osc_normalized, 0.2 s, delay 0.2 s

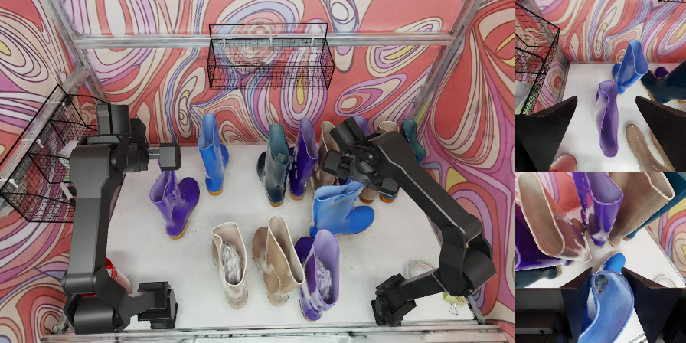R 283 -229 261, 48 -22 -85, -45 -89 -2, 39. L 287 313 349, 71 1 -71, 2 -100 0, 86. Camera -208 43 874, 64 0 -77, -1 -100 -1

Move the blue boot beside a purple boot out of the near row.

[0.002, -0.006, 0.013, 0.001, -0.004, -0.002, -0.75, 0.000, 0.000, 0.000, 0.000, 0.000, 0.000, -1.00]
